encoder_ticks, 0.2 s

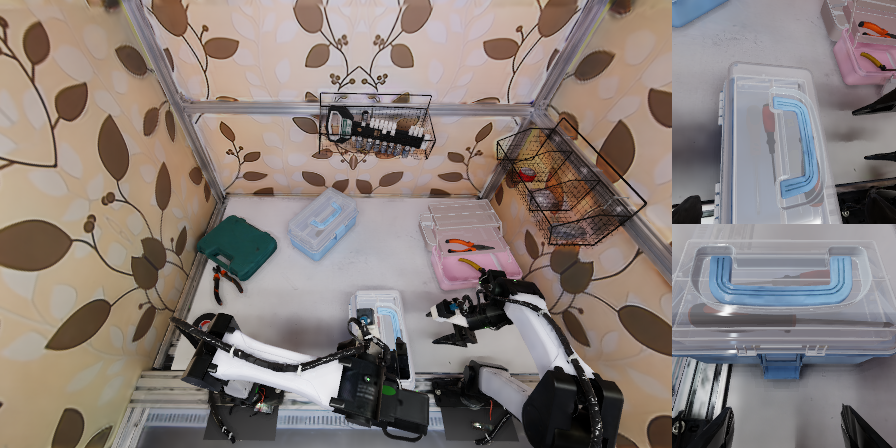R joints -9 63 41 -80 -49 -106, 130 -199 132, -1 76 -65, 100 2 0, 62. L joints -103 93 88 -78 -49 -102, 59 -27 235, 72 -24 -65, -7 -96 28, 92. Camera -130 60 882, 64 1 -77, 1 -100 0
1942,2763,2513,1143,1496,846,62,878,3109,3054,1163,1489,888,92

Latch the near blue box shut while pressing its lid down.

1941,2765,2510,1143,1494,848,62,853,3118,3057,1112,1474,834,93
